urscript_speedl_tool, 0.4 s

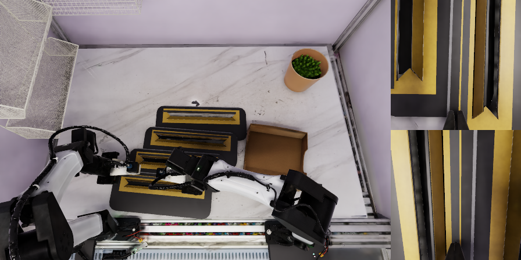R -26 840 119, -25 97 2, 8 0 100, 0. L -240 835 147, 45 89 -1, -6 2 -100, 0. Camera 863, 0 94 34, 100 0 0

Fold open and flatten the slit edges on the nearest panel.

speedl(in_tool([0.046, 0.004, -0.048, -0.05, 0.19, 0.01]), a=5) # right
rq_move(255) # right
speedl(in_tool([0.029, -0.019, -0.043, 0.05, 0.04, 0.02]), a=5) # left
rq_move(255) # left
